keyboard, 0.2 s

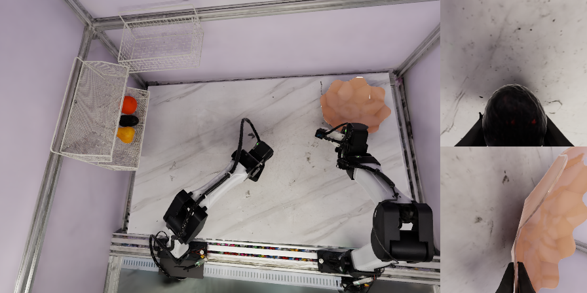R 344 926 310, 23 70 68, 22 -72 66, 4. L -42 949 181, -6 99 13, 87 11 -48, 49. Camera 977, -16 95 28, 99 16 0

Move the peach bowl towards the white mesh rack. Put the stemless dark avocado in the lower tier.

R> a1 r3 s1 x4 L> r3 x43
